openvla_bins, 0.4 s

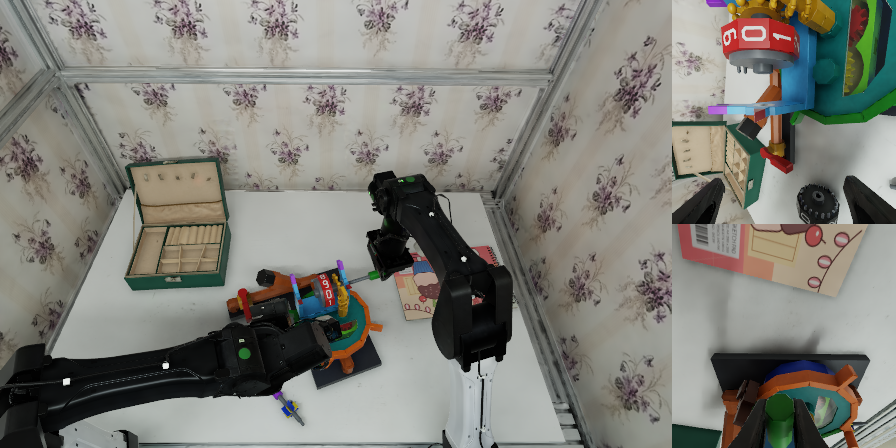R 101 106 868, -11 67 73, 35 72 -61, 18. L -104 195 755, 0 -14 99, 24 96 14, 88. Camera 867, 2 -65 -76

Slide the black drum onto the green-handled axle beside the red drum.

128 128 128 128 128 128 0 83 142 133 102 136 125 254
